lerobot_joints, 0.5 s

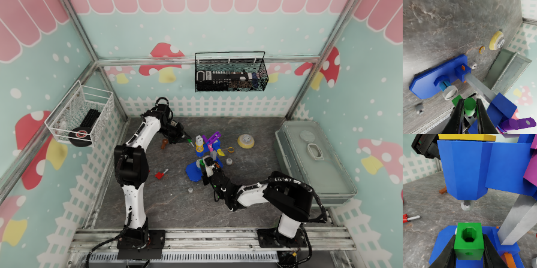R joints 58 103 36 50 30 6, 307 28 116, 87 44 -23, 46 -88 5, 30. L joints -10 122 110 -66 46 -37, 429 112 166, 5 -73 -68, 37 -62 70, 13. Camera -115 47 883, 63 -1 -78, -1 -100 0
{"right_j1.pos": 58.0, "right_j2.pos": 103.1, "right_j3.pos": 36.4, "right_j4.pos": 50.4, "right_j5.pos": 30.4, "right_j6.pos": 6.4, "right_grip.pos": 32, "left_j1.pos": -9.9, "left_j2.pos": 121.6, "left_j3.pos": 110.3, "left_j4.pos": -65.8, "left_j5.pos": 46.0, "left_j6.pos": -37.2, "left_grip.pos": 14}

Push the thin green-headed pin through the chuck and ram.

{"right_j1.pos": 56.1, "right_j2.pos": 107.7, "right_j3.pos": 41.1, "right_j4.pos": 53.5, "right_j5.pos": 27.5, "right_j6.pos": 5.7, "right_grip.pos": 19, "left_j1.pos": -10.2, "left_j2.pos": 122.5, "left_j3.pos": 109.8, "left_j4.pos": -64.7, "left_j5.pos": 48.6, "left_j6.pos": -34.7, "left_grip.pos": 0}
